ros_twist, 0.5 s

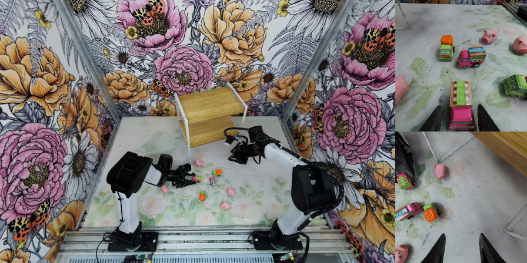R 367 -145 113, 28 57 -77, 90 -44 0, 44. L 283 53 22, 5 -91 -40, -100 -6 0, 40. Camera -126 42 893, 64 -1 -77, -1 -100 1

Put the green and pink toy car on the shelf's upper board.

right_twist: {linear: {x: 0.000, y: 0.000, z: 0.000}, angular: {x: 0.00, y: 0.00, z: 0.00}}
right_gripper: {position: 0.044}
left_twist: {linear: {x: 0.001, y: 0.000, z: 0.001}, angular: {x: 0.00, y: 0.00, z: 0.00}}
left_gripper: {position: 0.023}
